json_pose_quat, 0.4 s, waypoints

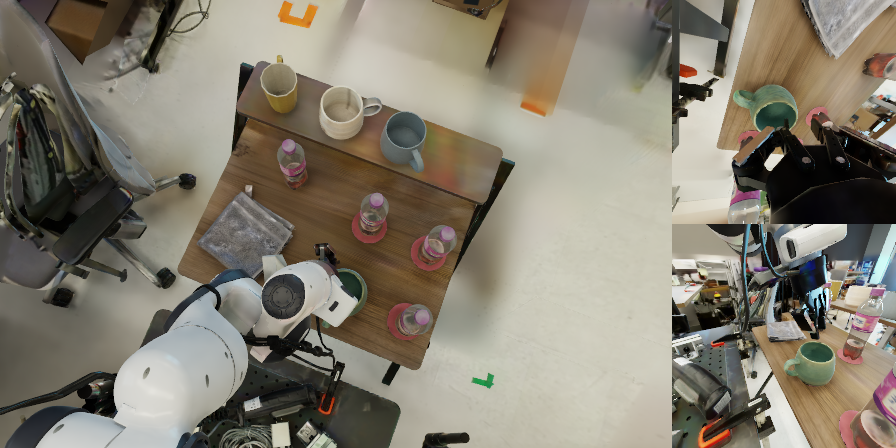R 545 -23 134, 31 -12 -94, 85 48 22, 44. Camera 391 -90 1264, 22 10 -97, 40 -91 0
{"arm": {"position": [0.545, -0.023, 0.134], "rotation": [0.166, 0.507, 0.845, 0.029], "gripper": 0.044}}

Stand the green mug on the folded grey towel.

{"arm": {"position": [0.564, -0.030, 0.077], "rotation": [0.167, 0.505, 0.846, 0.027]}}
